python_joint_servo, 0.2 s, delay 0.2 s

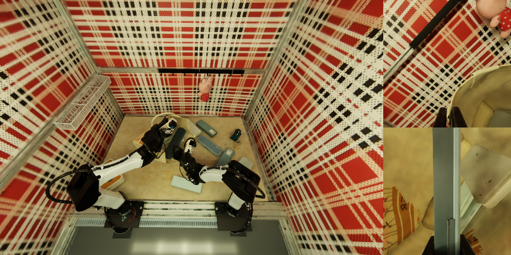R joints 57 94 39 44 24 64, 308 32 176, 84 51 -19, 13 -52 -84, 19. L joints -40 83 53 36 -33 48, 396 85 338, 99 -15 7, -6 -71 -71, 5. Camera -121 -65 895, 64 0 -77, 1 -100 1
right.servo_j([0.992, 1.633, 0.680, 0.760, 0.413, 1.111])
right.gripper.move(0.019)
left.servo_j([-0.706, 1.443, 0.923, 0.621, -0.574, 0.844])
left.gripper.move(0.005)

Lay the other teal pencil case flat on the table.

right.servo_j([1.036, 1.445, 0.556, 0.685, 0.472, 1.118])
right.gripper.move(0.000)
left.servo_j([-0.713, 1.448, 0.919, 0.608, -0.566, 0.837])
left.gripper.move(0.000)
